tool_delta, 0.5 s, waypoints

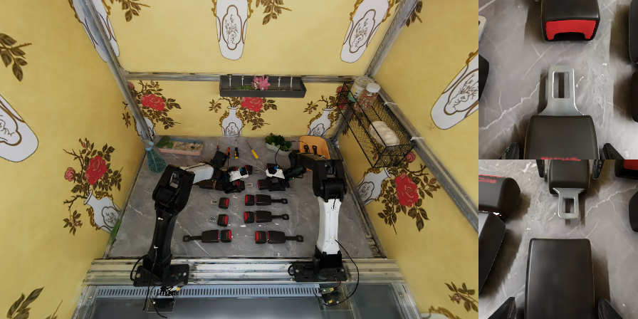R 172 881 547, -77 63 -11, -13 2 99, 65. L 7 882 538, 66 75 7, 11 0 -99, 66. Camera 899, 1 78 63, 100 -1 0

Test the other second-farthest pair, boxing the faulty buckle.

R502501498500500500466 L508503497500500500464
